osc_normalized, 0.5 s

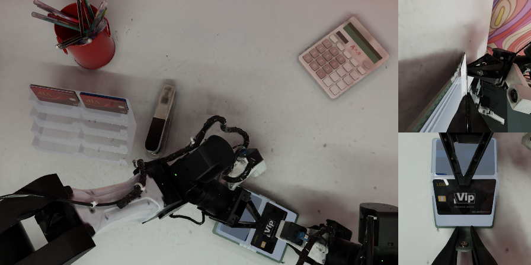R 172 -178 17, 13 60 -79, 97 -23 -1, 20. L 191 -98 44, -27 -84 -47, -11 -46 88, 0. Camera 158 -5 817, 23 6 -97, 18 -98 -1

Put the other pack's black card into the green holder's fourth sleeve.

[0.003, -0.002, 0.000, 0.000, 0.000, 0.000, 1.00, 0.004, 0.002, 0.002, 0.000, 0.000, 0.000, 1.00]
